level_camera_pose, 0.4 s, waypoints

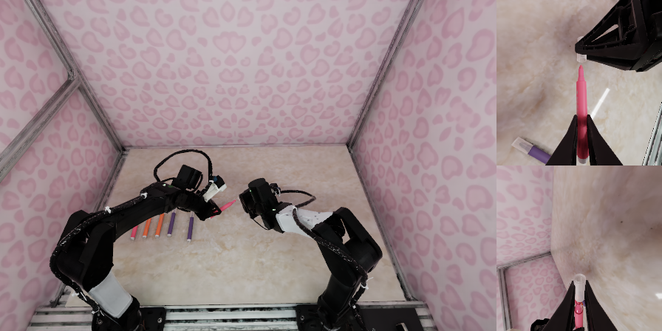R -26 781 498, -48 60 64, 35 80 -48, 14. L -118 776 438, 57 80 18, 60 -26 -76, 14. Camera 881, 0 77 64, 100 1 0
R494695375452560564535580452014 L470694359557580518560474424014

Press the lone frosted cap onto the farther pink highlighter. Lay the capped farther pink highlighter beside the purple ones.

R488696371451560563536580452009 L470695359557580518560474424009
